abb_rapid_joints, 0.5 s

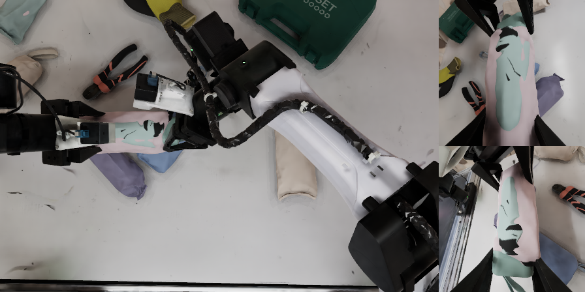R joints 37 127 107 -53 -44 -39, 314 82 123, -27 67 -69, 94 2 -34, 52. L joints 0 90 58 -44 37 90, 315 206 116, 21 -62 -76, -97 -1 -26, 50. Camera 160 -4 737, 21 0 -98, 1 -100 0
T_ROB_R: MoveAbsJ [37.1,127.4,106.8,-53.0,-43.9,-38.7], vmax, fine, tool0;
T_ROB_R: g_MoveTo 51.6;
T_ROB_L: MoveAbsJ [0.5,90.5,58.0,-43.7,37.5,90.2], vmax, fine, tool0;
T_ROB_L: g_MoveTo 49.9;

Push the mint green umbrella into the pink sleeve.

T_ROB_R: MoveAbsJ [39.2,129.0,110.0,-52.7,-41.6,-36.2], vmax, fine, tool0;
T_ROB_R: g_MoveTo 10.4;
T_ROB_L: MoveAbsJ [0.5,90.5,58.0,-43.4,37.7,90.2], vmax, fine, tool0;
T_ROB_L: g_MoveTo 10.5;
